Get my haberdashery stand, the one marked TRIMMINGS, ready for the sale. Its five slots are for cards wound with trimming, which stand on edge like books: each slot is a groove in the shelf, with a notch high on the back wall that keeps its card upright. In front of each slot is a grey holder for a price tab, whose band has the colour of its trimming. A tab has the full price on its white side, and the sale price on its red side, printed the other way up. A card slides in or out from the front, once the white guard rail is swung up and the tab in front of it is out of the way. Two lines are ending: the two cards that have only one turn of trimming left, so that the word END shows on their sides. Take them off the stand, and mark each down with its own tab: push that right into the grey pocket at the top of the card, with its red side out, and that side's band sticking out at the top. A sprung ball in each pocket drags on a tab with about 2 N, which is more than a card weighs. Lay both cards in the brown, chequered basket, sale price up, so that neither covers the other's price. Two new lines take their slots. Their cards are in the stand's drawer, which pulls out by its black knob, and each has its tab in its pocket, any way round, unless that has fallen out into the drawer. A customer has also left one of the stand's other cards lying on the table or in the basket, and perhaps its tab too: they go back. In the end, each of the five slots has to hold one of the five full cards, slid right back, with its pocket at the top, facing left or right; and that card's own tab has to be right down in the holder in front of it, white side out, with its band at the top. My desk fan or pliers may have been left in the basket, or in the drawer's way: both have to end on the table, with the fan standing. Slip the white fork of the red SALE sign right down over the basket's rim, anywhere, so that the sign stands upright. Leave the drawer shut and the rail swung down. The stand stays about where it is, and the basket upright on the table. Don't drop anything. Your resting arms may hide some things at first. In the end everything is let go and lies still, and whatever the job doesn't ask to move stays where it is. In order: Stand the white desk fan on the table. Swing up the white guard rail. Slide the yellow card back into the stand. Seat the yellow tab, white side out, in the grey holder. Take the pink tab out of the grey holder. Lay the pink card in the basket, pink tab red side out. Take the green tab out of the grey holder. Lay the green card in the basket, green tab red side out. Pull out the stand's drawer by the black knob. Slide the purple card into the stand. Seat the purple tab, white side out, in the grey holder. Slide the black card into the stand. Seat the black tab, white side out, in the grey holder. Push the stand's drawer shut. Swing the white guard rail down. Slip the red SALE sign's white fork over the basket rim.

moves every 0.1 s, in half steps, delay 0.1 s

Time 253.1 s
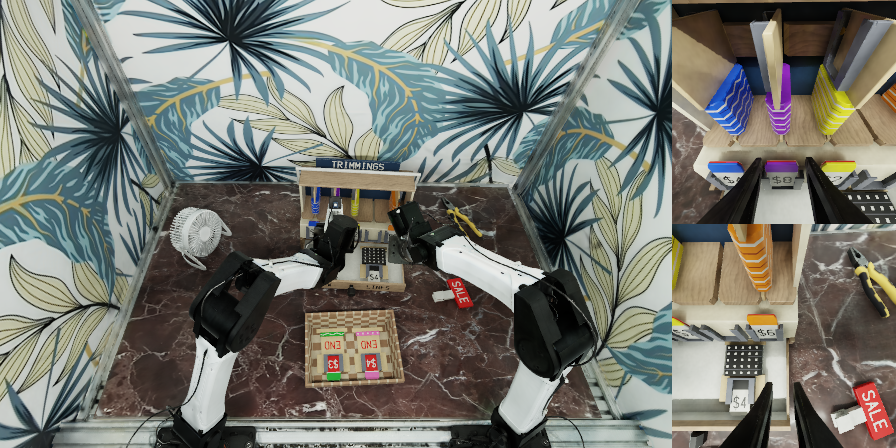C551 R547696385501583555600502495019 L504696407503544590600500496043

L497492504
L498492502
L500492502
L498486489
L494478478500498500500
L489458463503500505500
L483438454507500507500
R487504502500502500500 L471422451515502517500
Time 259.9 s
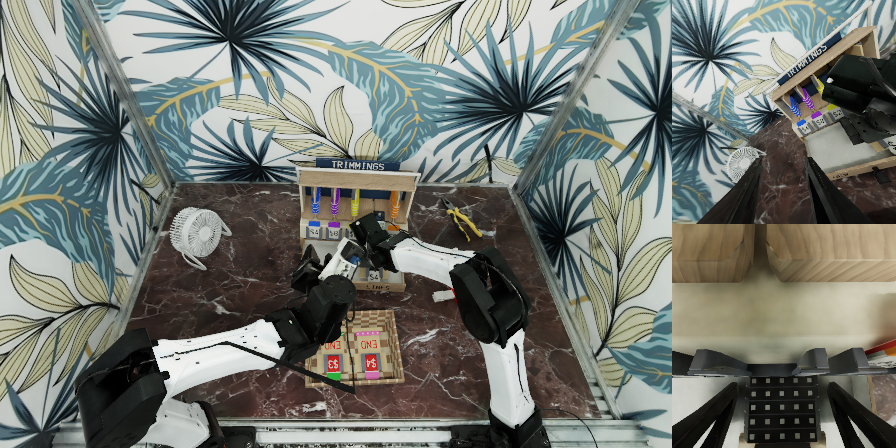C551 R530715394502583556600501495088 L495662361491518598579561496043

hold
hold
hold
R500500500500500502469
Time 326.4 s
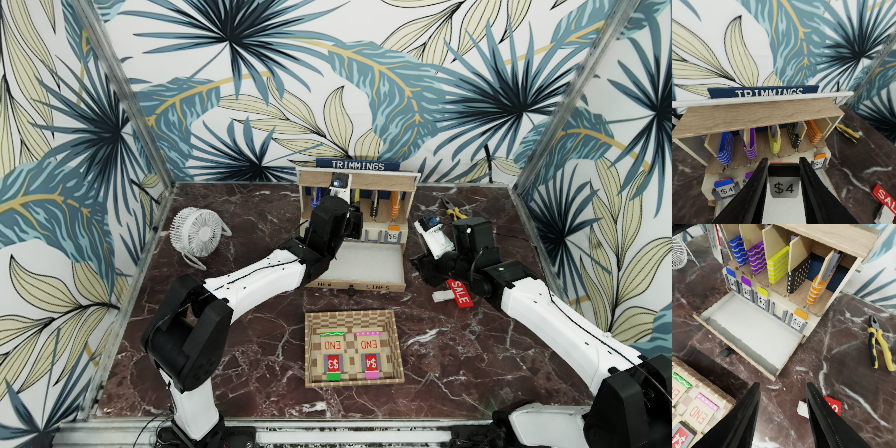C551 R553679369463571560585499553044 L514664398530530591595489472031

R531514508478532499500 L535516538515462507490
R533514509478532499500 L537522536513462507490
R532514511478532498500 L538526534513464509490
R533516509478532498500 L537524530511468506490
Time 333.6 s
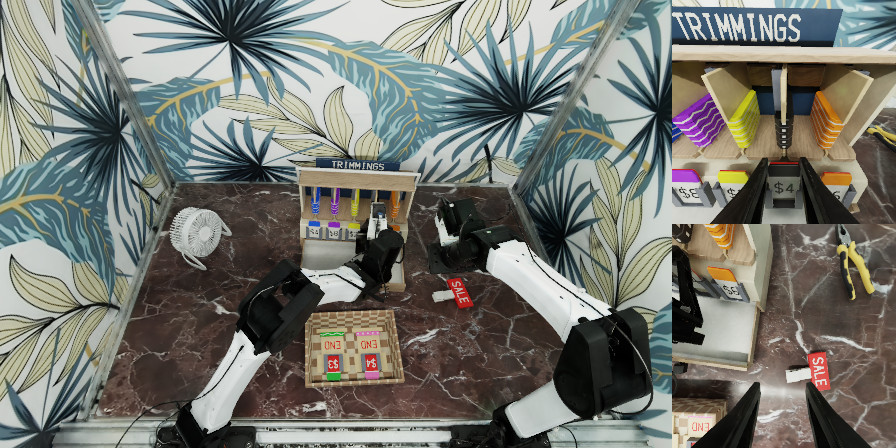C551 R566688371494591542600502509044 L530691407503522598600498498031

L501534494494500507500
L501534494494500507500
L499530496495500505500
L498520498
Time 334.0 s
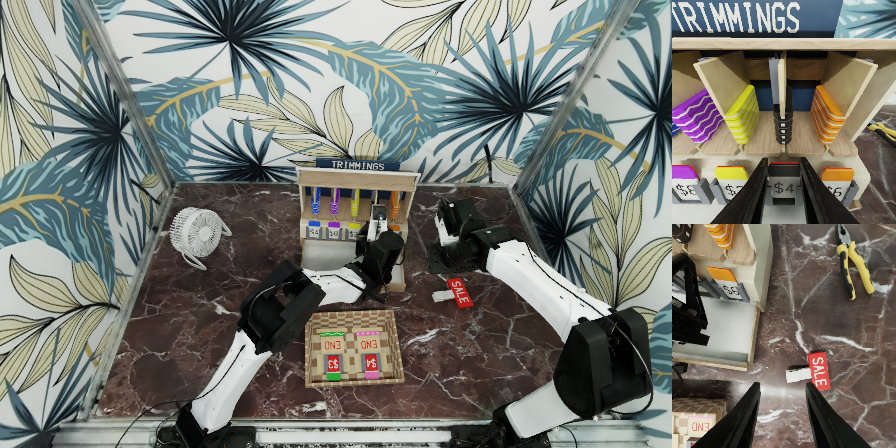C551 R566688371494591542600502509044 L530695406502524597600500498031

L498506500
L498506500
L498504500
L498504500
L498504500
L498504500
L500504500
L498506500
L498504500
L500504500
L500504500
L500504500498500502514
L500504500498500502512
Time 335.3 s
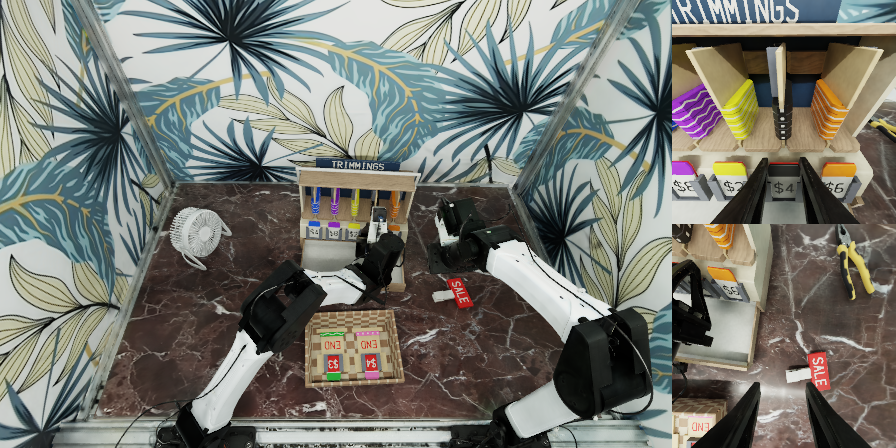C551 R566688371494591542600502509044 L530695406502524597600500498034

L500500500500500500507
hold
L502496502
L502498502
L502496500
L502496500
L500492488502500502500
L499486475
L496476460500504512500
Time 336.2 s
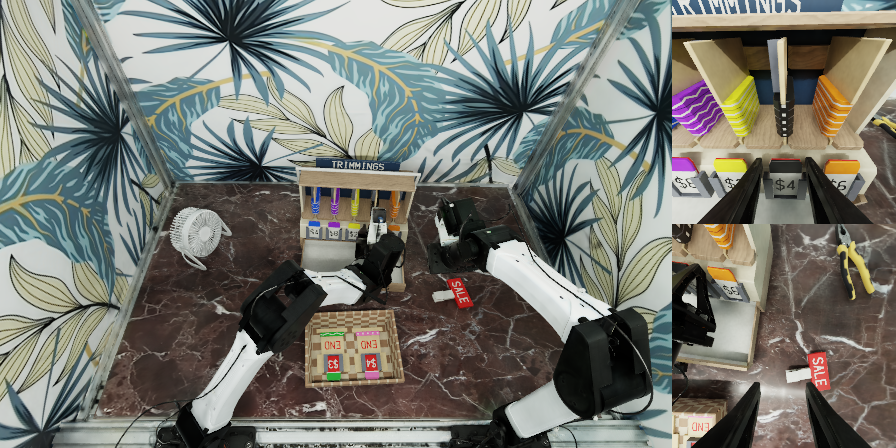C551 R566688371494591542600502509044 L530696405501524597600500498043

L492464449495510524500
L483452462495516536500
L477438485497518542500
L472416507501520543500
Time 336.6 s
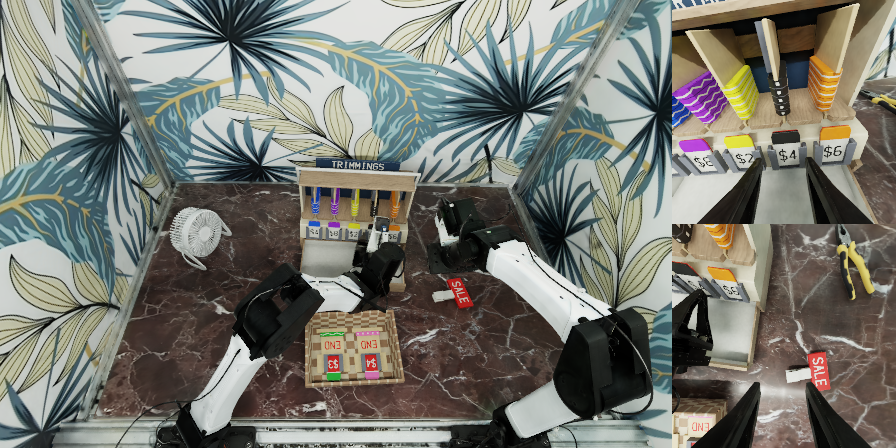C551 R566688371494591542600502509044 L529697398504531595598516490043

L467410514503522544500
L458412518503522546500
L454416517501522547500
L456418515501522547500
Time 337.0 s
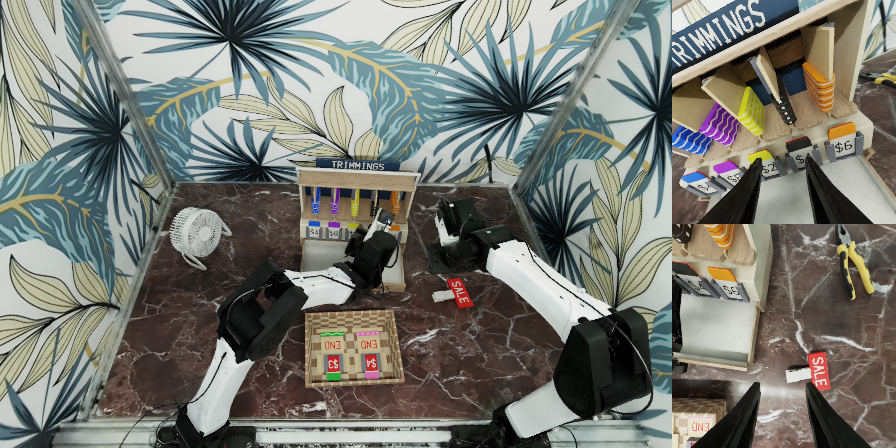C551 R566688371494591542600502509044 L525691400507534594592535481043

L459418512501522547500
L461416512502524547500
L460410514503524546500
R486504499502504500500 L461402519505524544500
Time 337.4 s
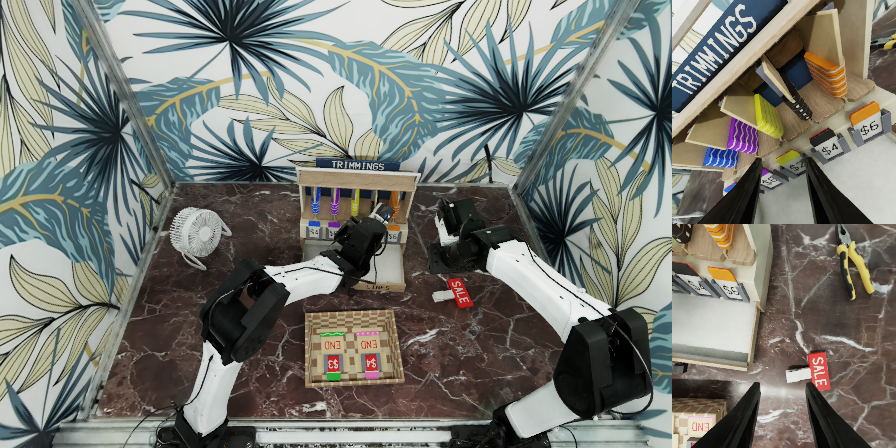C551 R566688371494591542600502509044 L518687401508542591574558467043

R472508498504508501500 L463394519506522542500
R448516495504510501500 L466392517508522538500
R426526491504510503500 L469396514507520534500
R427532489502510500500 L471406512508518528500
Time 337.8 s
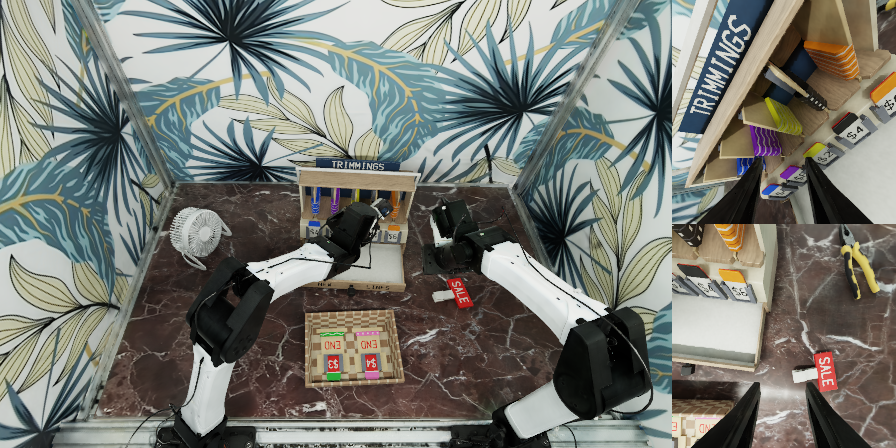C551 R558688370494590543600503508044 L513681404508546588555572457043

R429536487502512500500 L471408512509516526500
R431534488502512500500 L471408510509514524500
R427534487502510500500 L471404512509514524500
R446526493502510498500 L478406510511510515500
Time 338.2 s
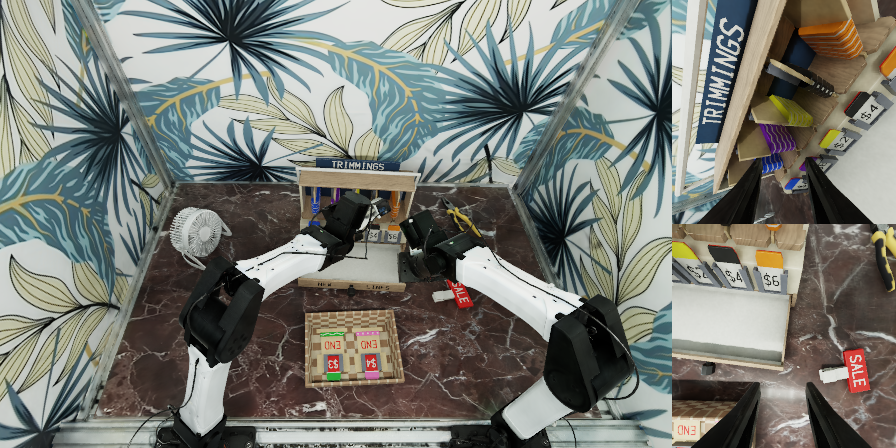C551 R547693367494590543600503507044 L509679405508550586541578452043

R444522495504508499460 L476404509511510515500
R437518497506508501460 L474406509511512517500
R421516496506504501478 L471402512510512520500
R436510501506504501500 L473404511514510513500
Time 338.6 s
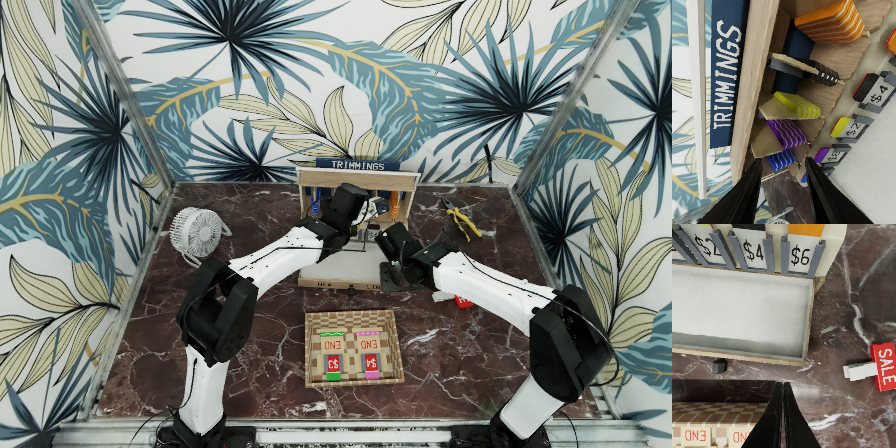C551 R538698364495591541600502507000 L507676406507552585528581448043

R438512506507504504500 L471402510513512517500
R440516506509504504500 L470404508510512520500
R438520506509502504500 L469402510510512520500
R450530506508500502500 L467400512512512519500
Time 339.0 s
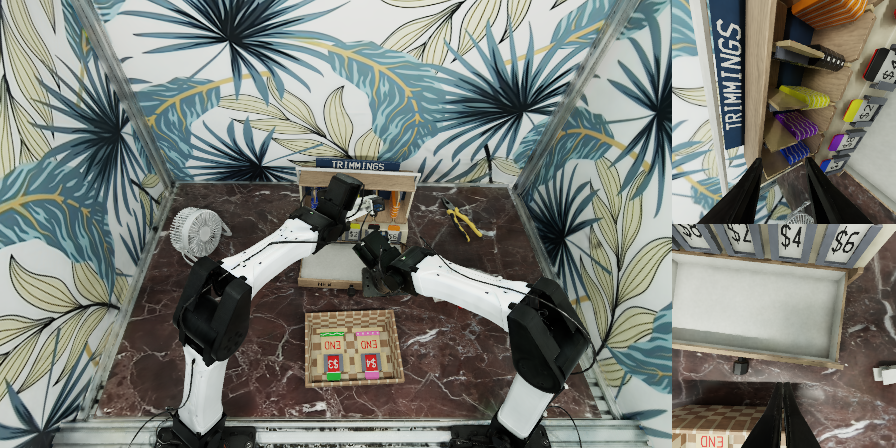C551 R527702362493591541600503509000 L503670408505554584513583446043

R471532510508500502500 L467410510510512518500
R485530515508502502500 L470414508511510517500
R492530511506502501500 L476412507512508513500
R497528505 L483422505513506507500
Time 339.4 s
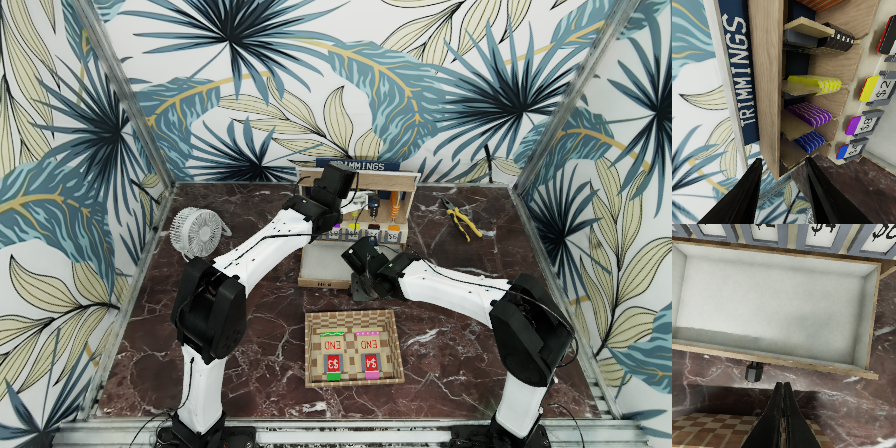C551 R523706363491590543599505509000 L500666409504555583501583445043

R502528500 L485426505514504503500
R504526499501502494500 L484430507513502498500
R507528495499502494500 L483424511515500495500
R509530494500502492500 L485420513518498493500
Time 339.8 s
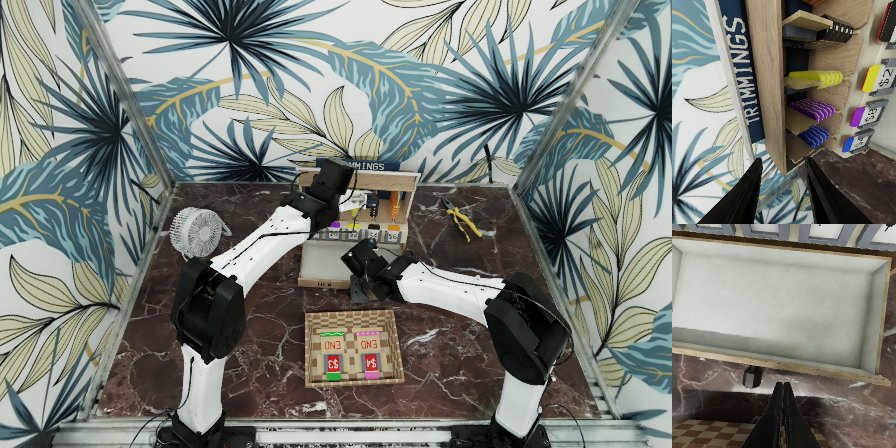C551 R523708363491590543599505509000 L499664409504556583495583445043

R510530492500502492500 L485422511518498493500
R509528494499502494500 L488426510516498493500
R507522495499500494500 L488430508516498493500
R505518497 L488436508514498493500
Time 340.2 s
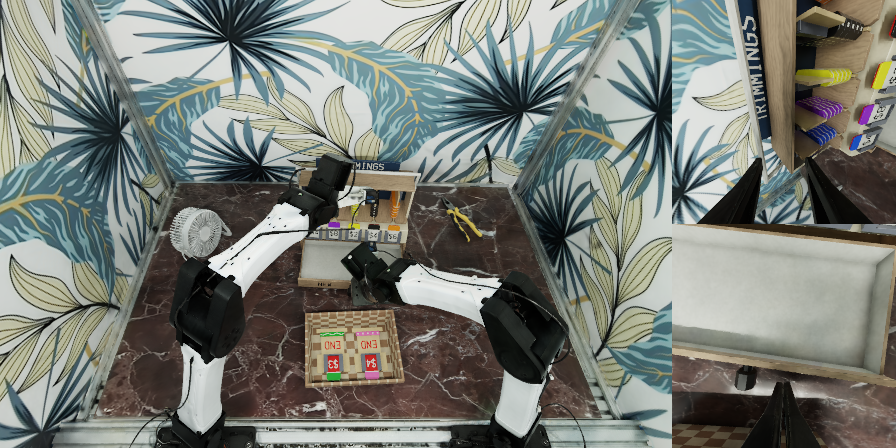C551 R524711362492590542599504509000 L498662410504554584495584446043

R504516499 L489440506513498495500
R504514499 L489440506513498495500
R504514499 L489440506514498493500
R504514499 L491446506512498492500
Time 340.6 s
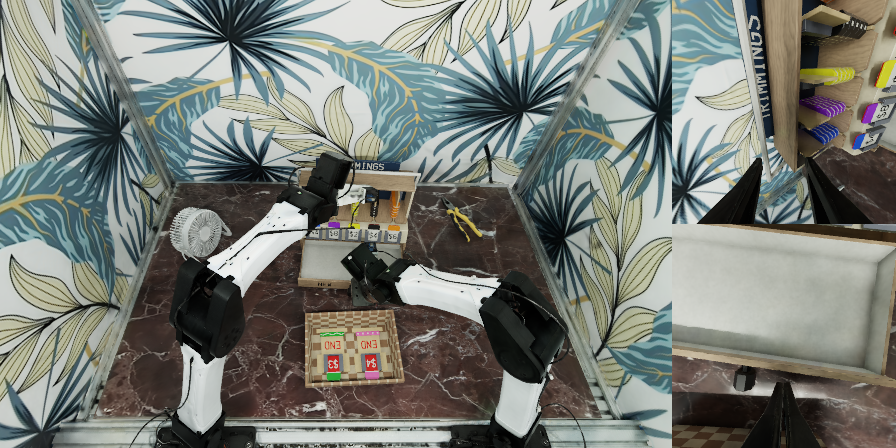C551 R524711362493591542599504509000 L498660411504553584495585447043

R504512499 L491456502509498494500
R502508498 L498462500509500496500
L500474498507500497500
L502488500
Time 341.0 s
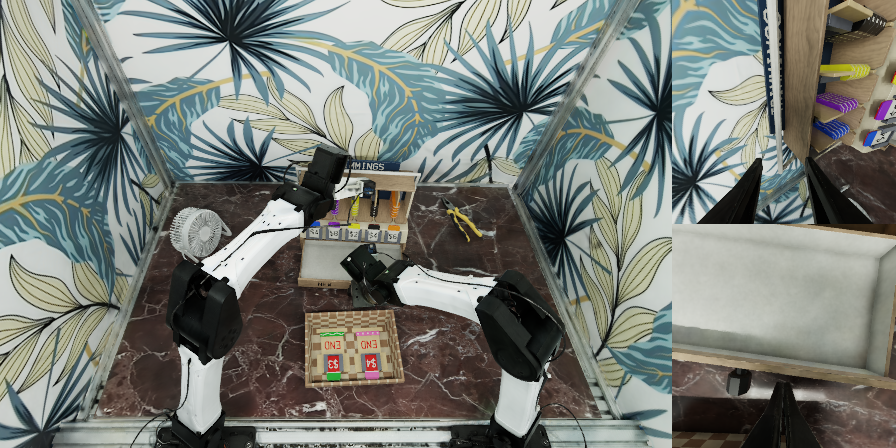C551 R524713362494591542600502509000 L497655411504550586497587450043

hold
L504504501
L504506501
L502506500
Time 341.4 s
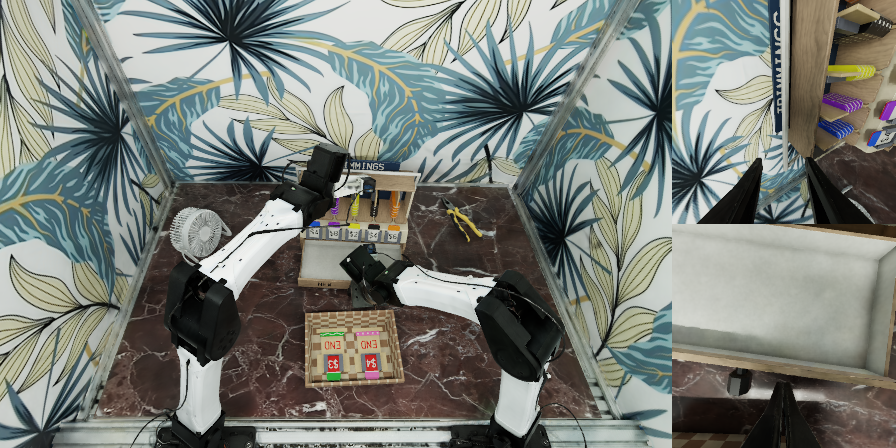C551 R524713362495591542600502509000 L497653411505549587498587451043

L502506500
L502506500
L502506498
L502506500
L500506500
L500506500
R501500504 L502506500
R500500510502500500500 L500506500
R499496524506500501500 L500506500
R496492540508500502500 L500506500
R493484564520500504500 L500506500
R491474584531500508500 L500506500
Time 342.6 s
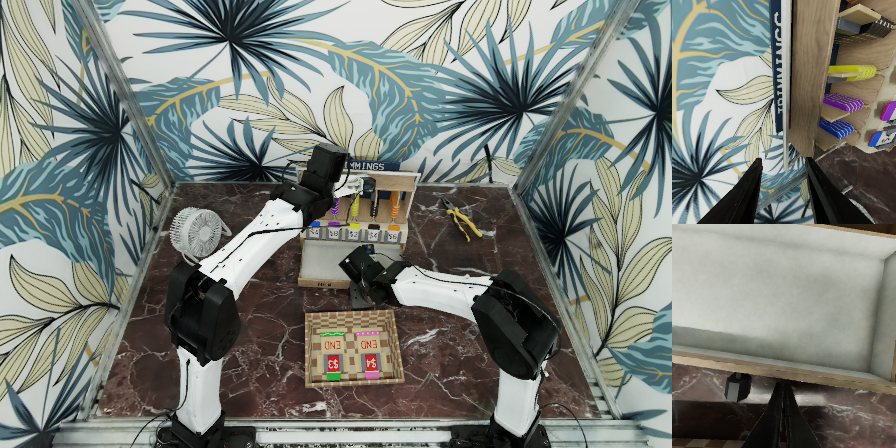C551 R524714364495590543599501510000 L497653411505548587498587452043

R490464600545502511500 L500506500
R490458608556502514500 L500506500
R491458614565504513500 L500506500
R494456617569504514500 L500506500
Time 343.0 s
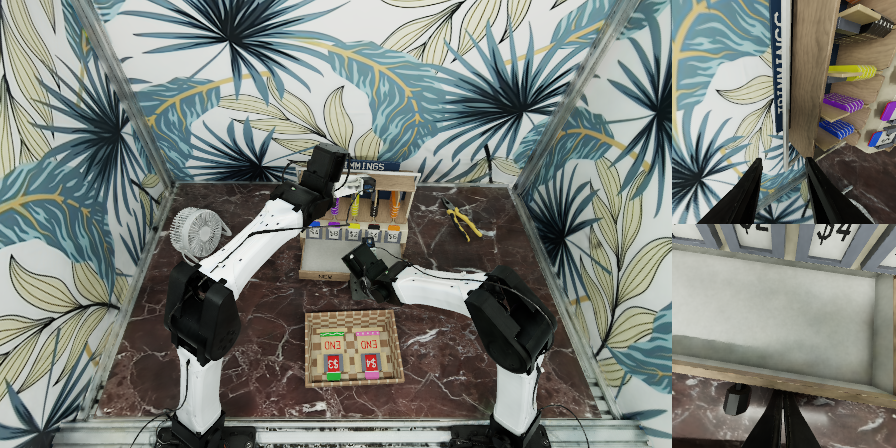C551 R524714373493583555599501511000 L497653411505548587498587452043

R496460607565504513500 L500506500
R499464596559502512500 L500506500
R501470586547502510500 L500506500
R502474578537502508500 L500506500
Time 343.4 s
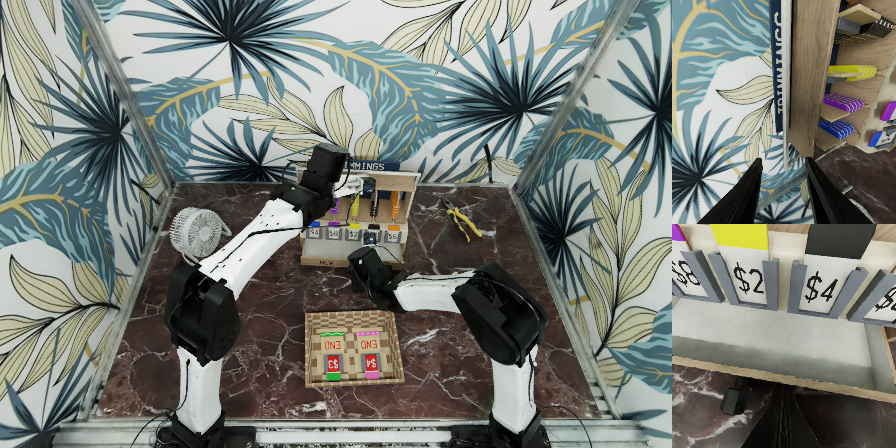C551 R524716384491568573599501512000 L497653411505548587498587452043

R503474564527502506500 L500506500
R505476554519504506500 L500506500
R506476548513504505500 L500504500
R507476544511504504500 L500504500
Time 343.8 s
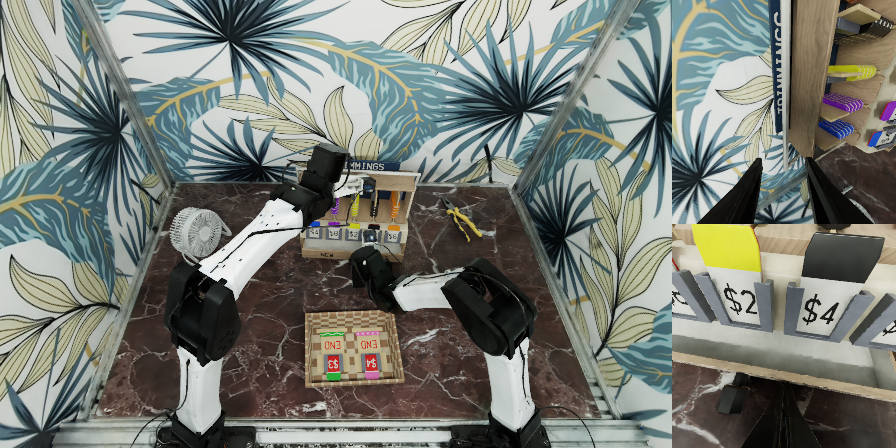C551 R524717390490561579599500513000 L497653411505549587498587451043

R505474546511504504500
R505474546509504506500
R503474546509504506500
R503472544509504506500
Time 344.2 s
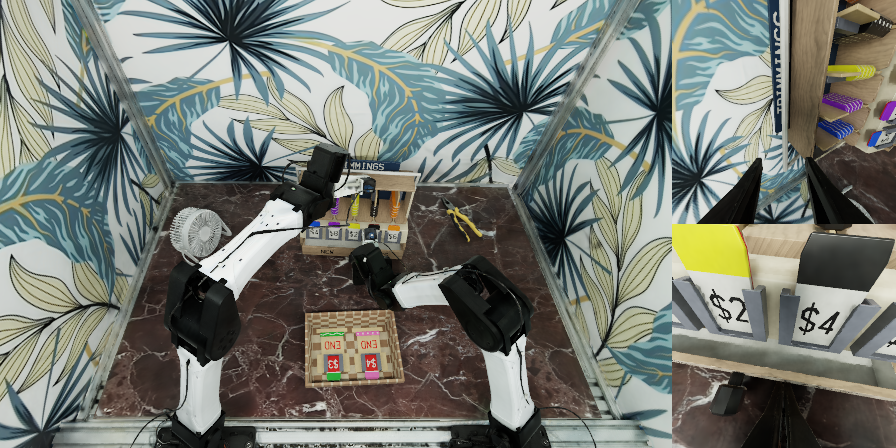C551 R525717392491561579599499512000 L497654411505549587498587451043

R504472542509504506500
R503472537509502508500
R503472533509502508500
R502472531509502508500
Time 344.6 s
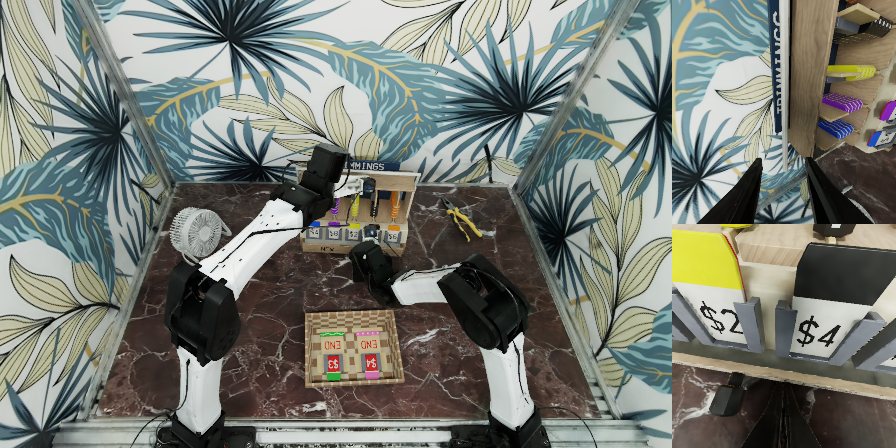C551 R525718394491560579599499511000 L497654411505549587498587451043

R500472529509502506500
R500472529509502506500
R500472529509502506500
R499472526509502508500
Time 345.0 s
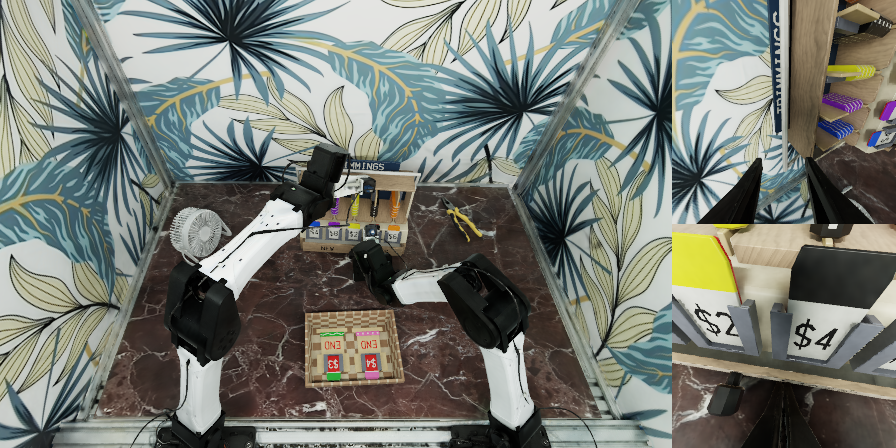C551 R526717395492560579599499511000 L497654411505549587498587451043

R498476520507502506500
R494482511505500505500
R492484509505500505500
R494484509505500503500
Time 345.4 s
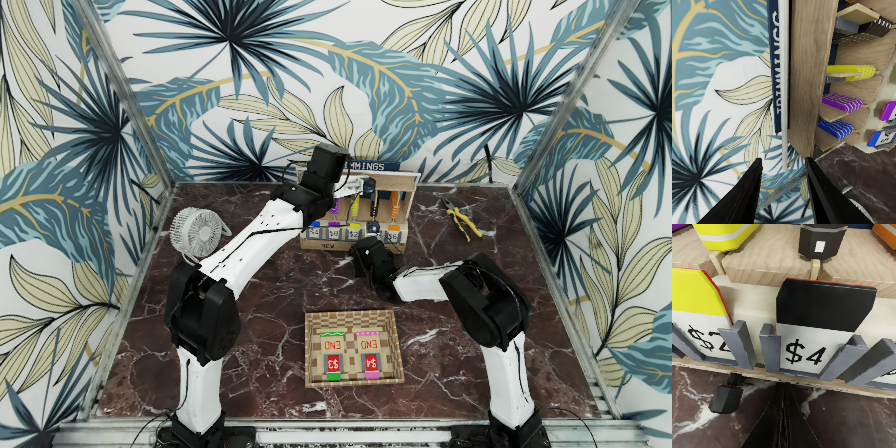C551 R526716397492559580599500510000 L497654411504549587498587451043

R494484509505500503500
R494484509505500505500
R494486507505500505500
R494486507505500503500
R494486507505500503500
R494486507505500503500
R494486507505500503500
R494486507
R494486507
R497480493502502502500 L502506511
R502474478500504502500 L503510523500502498500
R515466458493508507500 L504514531500502498505
R527456438483514511500 L501506537502500498505
R545468430472524515500 L496482530507500497500
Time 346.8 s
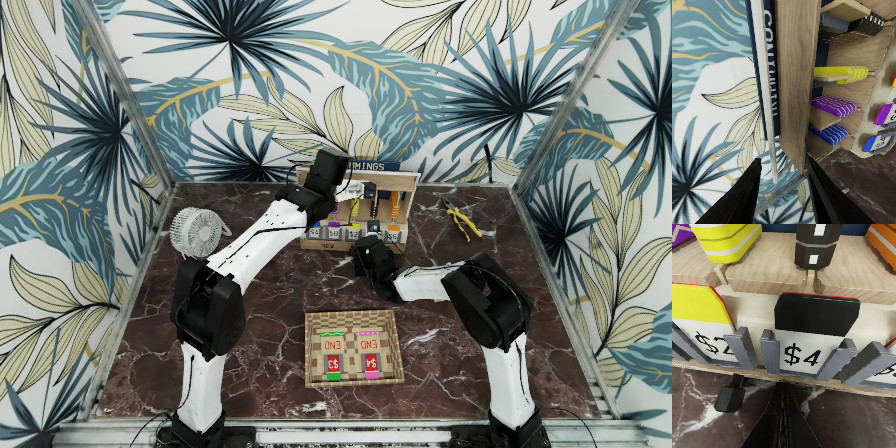C551 R526712397491558581600504509000 L498660413504552585496585448046

R561506421458530514500 L496466520509500496500
R575554415443532511500 L498460510509500494500
R581578413435532507500 L500460508509500494500
R583570413432534511540 L498460508509500494500
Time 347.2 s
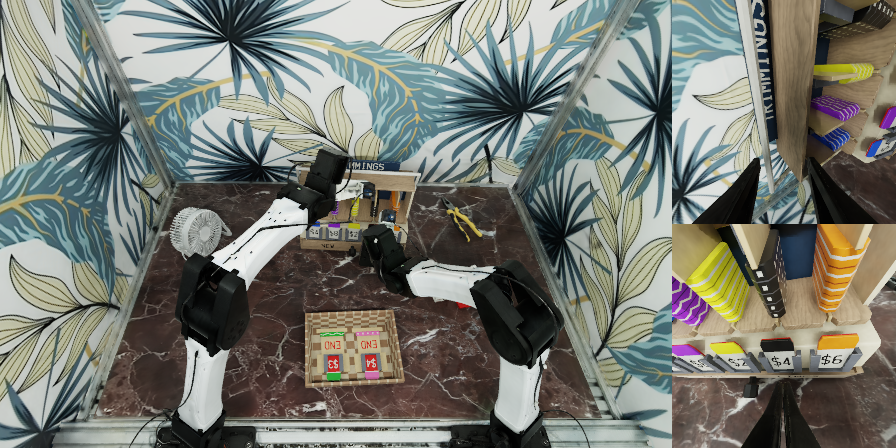C551 R530703394492561579598519495000 L497662415503553585496585447047

R577550414436532513540 L498462510509500494500
R571536413440532516529 L498466508509500496500
R570536410440532516505 L497476505507500497500
R568540406437532518500 L498486502
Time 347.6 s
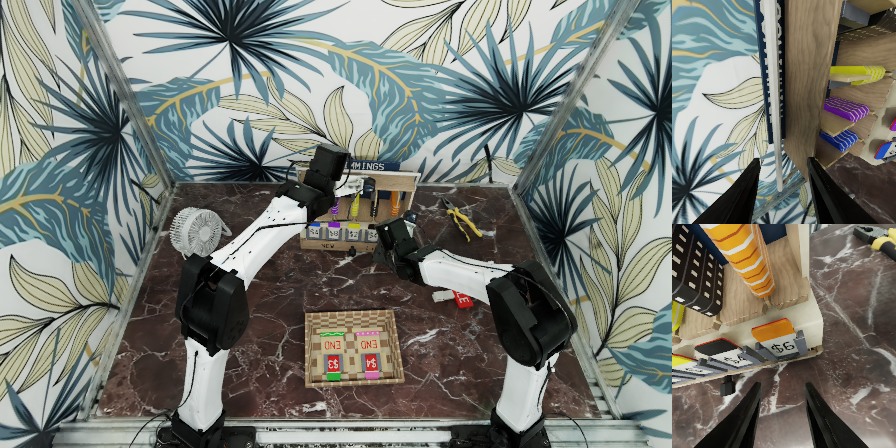C551 R540704391496574567592528474042 L497658416505550587498587450047

R569542402435530517500 L498490500
R568540398435530517500 L498492498
R566536397435530517500 L498492498
R562532396435530519500 L498492498
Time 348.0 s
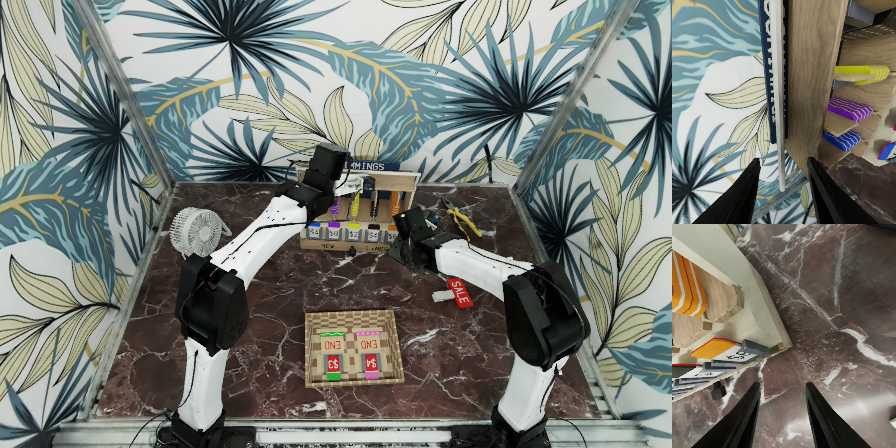C551 R550704388495585552581534452043 L497658417505549587498587451047

R561530394435530519500 L498492498
R559528392434530521500 L498494498
R557526389432530521500 L498494498
R554522387432528523500 L498494498
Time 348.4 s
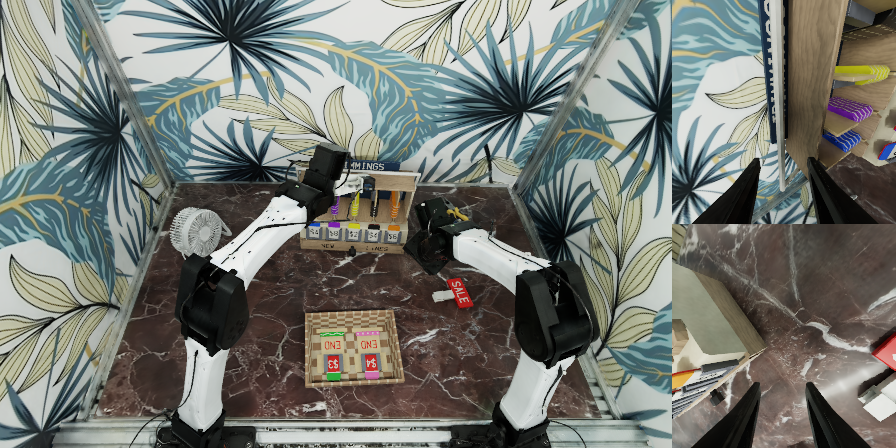C551 R558704386491591540568534435043 L497658417505549587497587451047

R552520386432528523500 L498494498
R549524381432528523500 L498494498
R545526381430528524500
R543528380427528526500
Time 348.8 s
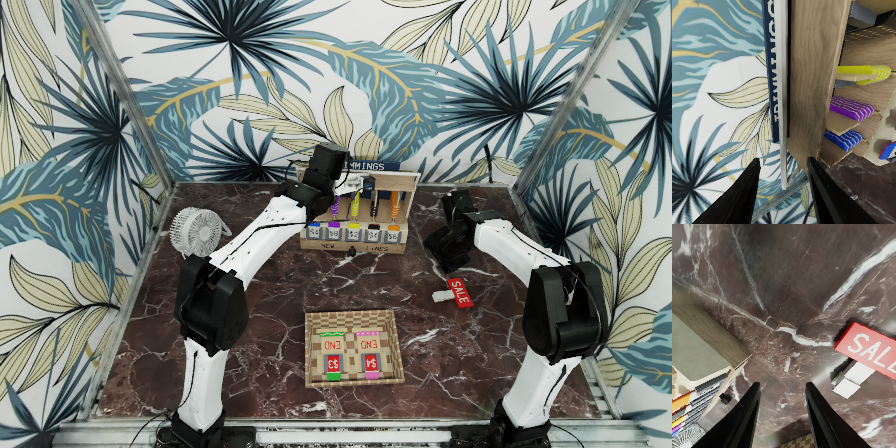C551 R568702384484595528552532421043 L497657417505549587498587451047

R539528381427528526500
R521534386435520519500
R511536386437516520500 L500504500
R508530391439514518500 L500504500
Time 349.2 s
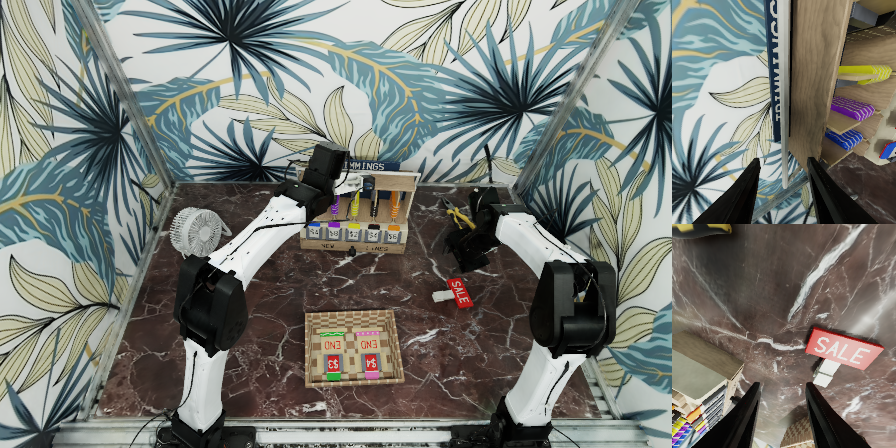C551 R578701381477596518536525410043 L497657417505549587498587451047

R506526399441514519500
R508526402444514515500
R497524403449508512500 L500504500
R491524406453506511500
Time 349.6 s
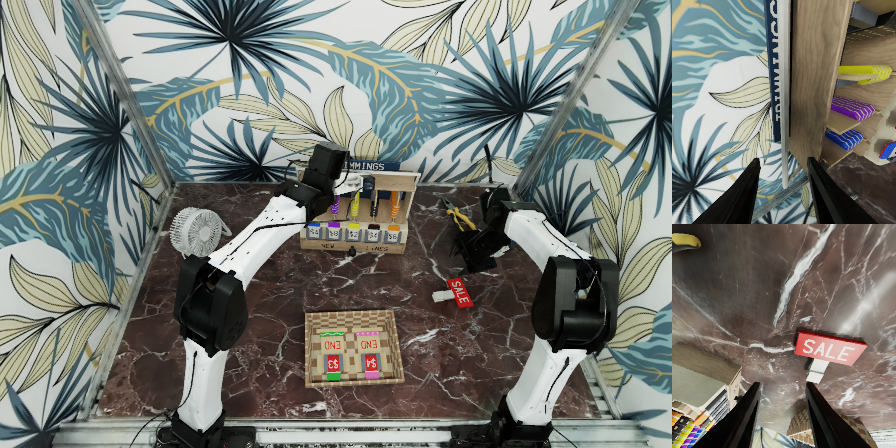C551 R582702379472595512528520406043 L497657417505549587498587451047

R492524411455506511500 L500504500
R497524416455506509500
R500526418455506509500
R497526418455506509500
